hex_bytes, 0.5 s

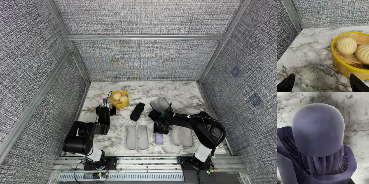R 152 884 331, -1 100 1, 99 1 -12, 53. L -258 796 507, -20 34 92, 98 14 16, 92. Camera 905, 0 77 63, 100 1 0

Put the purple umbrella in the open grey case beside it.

80492D35186B80681E79E800800800800800800000
